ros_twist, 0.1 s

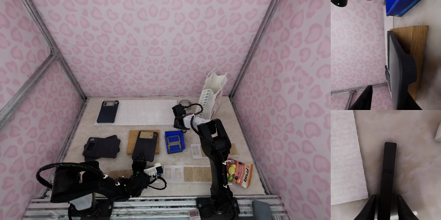R 472 -171 15, 48 -9 -87, -18 -98 0, 31. L 223 67 89, 98 -8 -20, -20 3 -98, 41. Camera -118 -55 890, 64 0 -77, -1 -100 0

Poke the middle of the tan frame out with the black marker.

right_twist: {linear: {x: -0.005, y: -0.003, z: -0.008}, angular: {x: -0.02, y: 0.02, z: -0.01}}
right_gripper: {position: 0.025}
left_twist: {linear: {x: -0.002, y: 0.007, z: 0.000}, angular: {x: 0.03, y: -0.01, z: 0.01}}
left_gripper: {position: 0.036}
